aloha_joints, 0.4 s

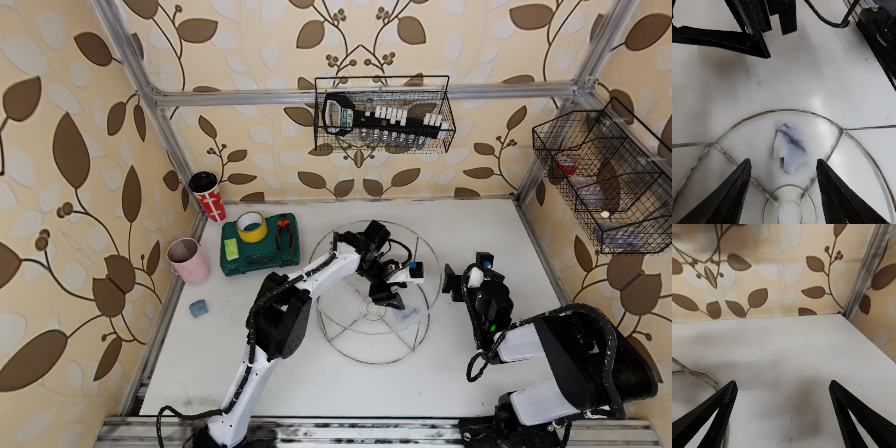R joints 3 86 13 60 11 4, 359 -314 116, 96 -13 -23, -14 -99 -4, 93. L joints -43 140 120 -52 38 57, 322 -137 76, -25 -62 -74, -95 31 6, 62. Camera -107 42 879, 66 -3 -75, -9 -100 -4
[-0.756, 2.450, 2.097, -0.911, 0.670, 0.992, 0.67, 0.056, 1.506, 0.221, 1.052, 0.192, 0.074, 1.00]

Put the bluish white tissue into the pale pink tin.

[-0.770, 2.447, 2.085, -0.887, 0.707, 0.994, 0.68, 0.056, 1.506, 0.221, 1.052, 0.192, 0.074, 1.00]
